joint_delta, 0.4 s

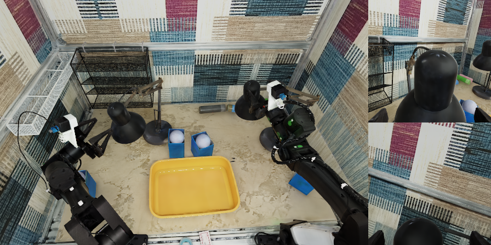R joints 15 69 54 31 -6 -13, 398 -189 414, 91 33 26, 27 -93 25, 79. L joints 47 65 35 90 80 -65, 262 339 367, 79 -60 14, -62 -78 10, 80. Camera -163 71 886, 65 0 -76, 1 -100 0

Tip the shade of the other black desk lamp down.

R494438439453491576501
